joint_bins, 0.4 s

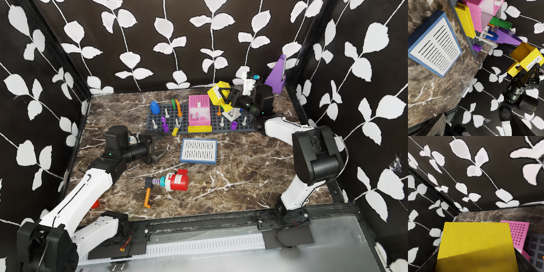R joints 9 94 54 34 -30 37, 464 -132 248, 76 64 -10, 44 -62 -65, 64. L joints -15 59 35 -8 37 -89, 270 124 196, 48 -77 -42, 51 -15 85, 65. Camera -160 3 880, 55 -4 -84, -9 -100 -1

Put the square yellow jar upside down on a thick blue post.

107 148 161 85 103 70 63 128 133 141 80 120 128 182
